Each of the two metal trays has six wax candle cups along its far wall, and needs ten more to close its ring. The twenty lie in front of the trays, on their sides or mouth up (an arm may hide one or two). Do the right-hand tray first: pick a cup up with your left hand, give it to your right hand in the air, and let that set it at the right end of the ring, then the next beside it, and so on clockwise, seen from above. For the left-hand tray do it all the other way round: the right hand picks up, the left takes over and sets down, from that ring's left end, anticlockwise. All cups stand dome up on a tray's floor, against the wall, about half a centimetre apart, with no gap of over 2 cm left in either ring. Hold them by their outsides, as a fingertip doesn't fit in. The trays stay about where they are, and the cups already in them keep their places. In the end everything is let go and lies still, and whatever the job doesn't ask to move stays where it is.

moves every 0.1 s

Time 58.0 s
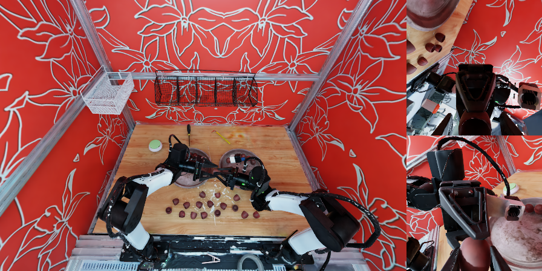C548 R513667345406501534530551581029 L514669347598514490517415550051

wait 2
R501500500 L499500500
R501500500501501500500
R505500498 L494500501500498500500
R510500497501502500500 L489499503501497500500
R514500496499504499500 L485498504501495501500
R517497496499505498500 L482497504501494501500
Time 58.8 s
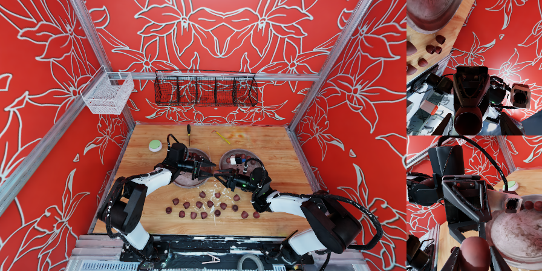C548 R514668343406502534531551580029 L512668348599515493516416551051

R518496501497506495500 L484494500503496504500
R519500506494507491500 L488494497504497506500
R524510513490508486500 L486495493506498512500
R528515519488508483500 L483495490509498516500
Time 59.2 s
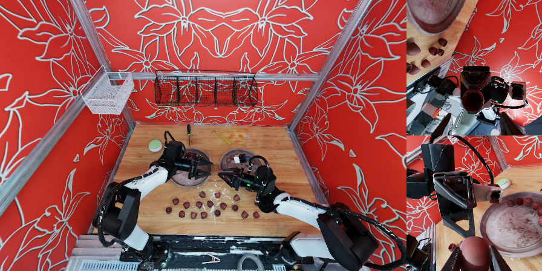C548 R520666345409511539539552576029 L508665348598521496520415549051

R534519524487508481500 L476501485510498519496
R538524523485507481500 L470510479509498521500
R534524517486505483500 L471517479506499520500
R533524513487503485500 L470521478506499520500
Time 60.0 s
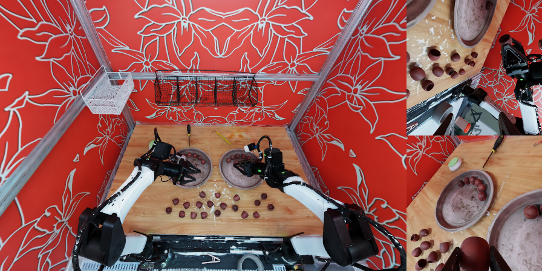C548 R540676360424545547565550558029 L493666340587549506545417535048

R534523514488502487500 L464531472505500520500
R535524514487502486500 L463532471505500520500
R537525515487503485500 L463532472506500521500
R536523515488503486500 L465530474505500520500
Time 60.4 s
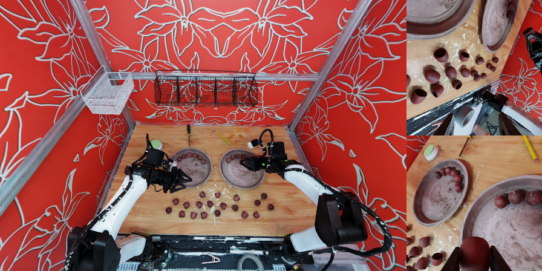C548 R551682369434561544574546549029 L482673332575565513559425529048

R537524514487504485500 L465531474506501521500
R538525513486505484500 L463533474506500522500
R532521510488504486500 L469530477504500520500
R533521509487505484500 L469531478505500521500
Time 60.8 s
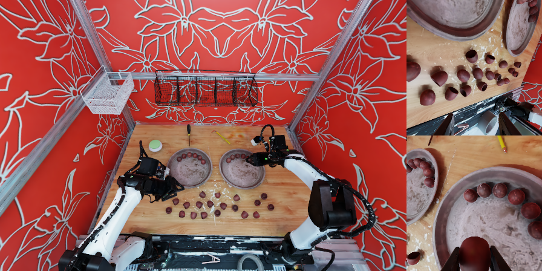C548 R561688375445574540582539541029 L473679326563576519571434524048

R534522509485506482500 L468533479506500524500
R535522511483508480500 L467536479507499526500
R535523509482509479500 L468535480508499528500
R531522502481509479500 L472534485508499529500
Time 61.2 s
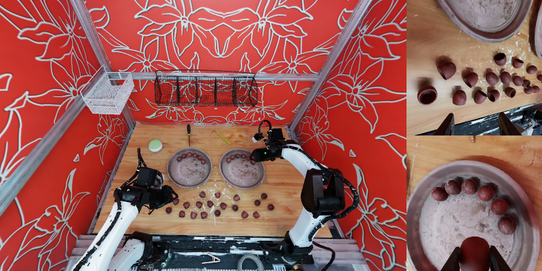C548 R569693382463587533591527532029 L465686321545585527584450519048

R527520498481509479500 L474534489509498529500
R520515493484508484500 L479526496506497522500
R514513490485508485500 L481523500507494520500
R511512488485507486500 L484520504508494518500
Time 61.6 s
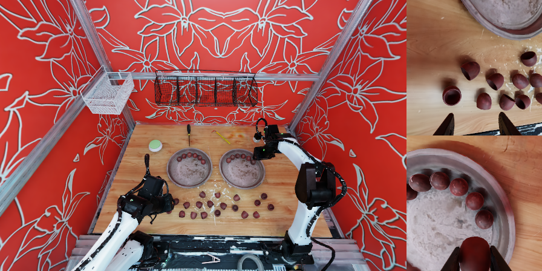C548 R574696384478594526596515525029 L462692318529590532592465515048

R509511491486507486500 L486521502508495518500
R508509491488506490500 L486515503506494513500
R508509489489506492500 L487512505505494511500
R507507488490506494500 L489512504505494509500
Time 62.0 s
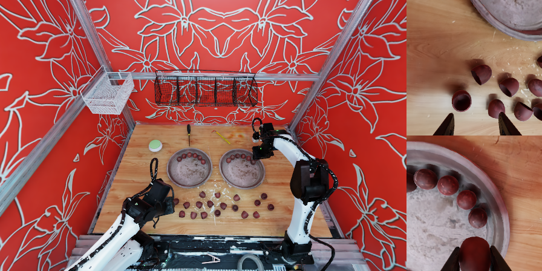C548 R575697384490598519598506520029 L460696317516591538596477514048

R506507490491505494500 L491515502504496509500
R504507491492505494500 L491516501504496510500
R504508492492504494500 L491515502504496510500
R503507492492504495500 L491513503504496508500
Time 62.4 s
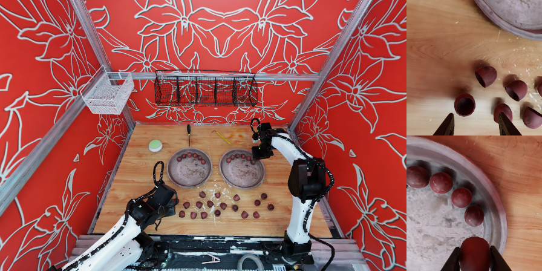C548 R576698384495599515599502517029 L460698317510590541597482514048

R503506492493503496500 L491510503504496506500
R503505492494503497500 L491508502503496505500
R503504491495503498500 L493506501502497504500
R502504493496503499500 L493506501501497503500
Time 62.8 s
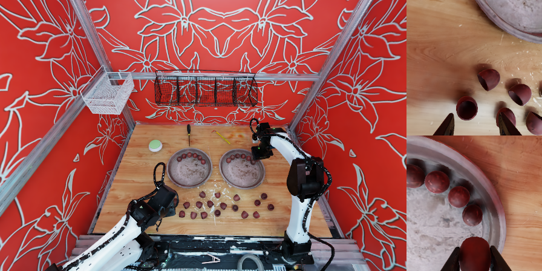C548 R576699384497599514599500516029 L460699318508590543598484515048

R502504493496502499500 L493507500501498503500
R501504494496502499500 L494507500501498503500
R501503496497501499500 L495506500500499503500
R500501498 L496503501
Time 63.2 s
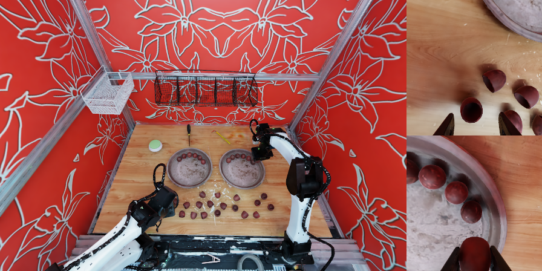C548 R577700382499599510599500514029 L458700318505590544598486517048

hold
hold
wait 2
R502503496499500500500 L500503498498500501500
R504507492498500500500 L500506498497501503500
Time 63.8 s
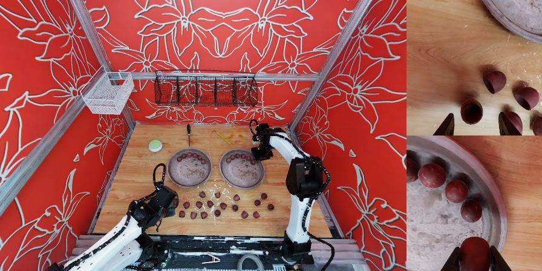C548 R577700382499600510599500514029 L458701318505590544598487517048

R504515491496500500500 L499512497493500505500
R504521491494500500500 L499515498491500506500
R504519495495501500500 L500513498492500505500
R503521496495501500500 L501510500494500504500
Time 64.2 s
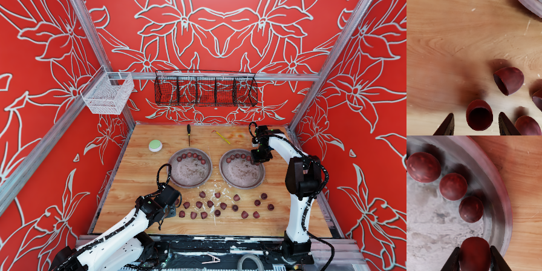C548 R577703380499600506599500514029 L457706317498594535598495518048

R503519497496501500500 L502507501496500502500
R503517498497500500500 L502505502497500502500
R503515498497500500500 L502504501497500502500
R503515498497500500500 L502504501496500502500
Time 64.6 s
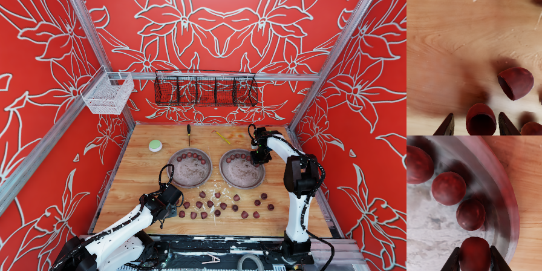C548 R577708379500600502599500514029 L457709317494595530598500518048

R503515498497501500500 L502503501496500502500
R503514499497501500500 L502503501497500502500
R503511499 L503500502
R503508500 L503497503
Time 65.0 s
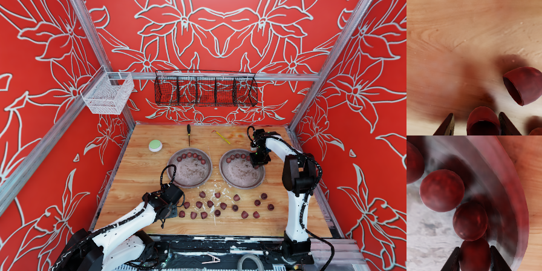C548 R577711379500600499599500514029 L457711316492596527598503518048

R503504501 L503496503
R503503501 L503496502
R503503501 L502496502
R503503501 L502496502
R502503500 L502496502
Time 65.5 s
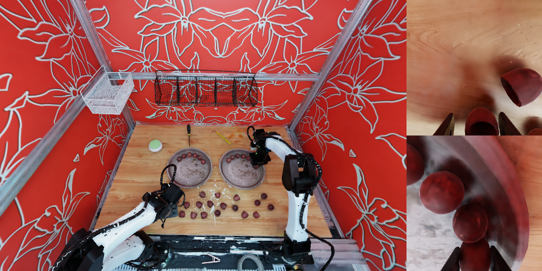C548 R577711379500600499599500514029 L457711317492596527598503518048

R501503500 L502497501
R501503499
R501503498
R501502498
